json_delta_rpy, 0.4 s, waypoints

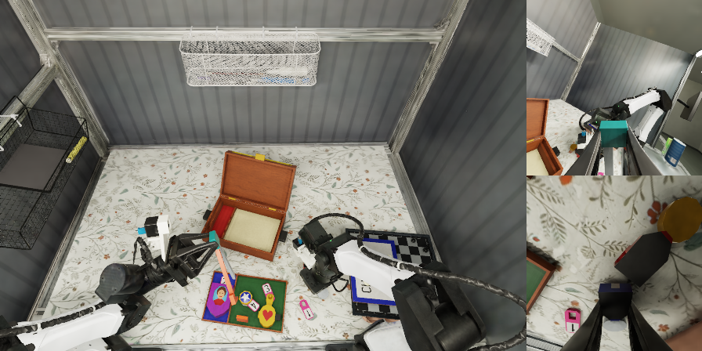R 192 -200 17, 8 6 -99, 51 -86 -1, 33. L 181 58 295, 31 -87 38, -89 -13 43, 31. Camera -122 -49 882, 63 -1 -77, -2 -100 0

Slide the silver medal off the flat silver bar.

{"right": {"position": {"x": -8.2, "y": -5.9, "z": -4.0}, "rotation": {"roll": -1.4, "pitch": 2.3, "yaw": -0.6}, "grip": 0.00}, "left": {"position": {"x": -0.6, "y": 0.5, "z": -0.3}, "rotation": {"roll": -0.1, "pitch": -0.2, "yaw": -0.1}, "grip": 0.00}}
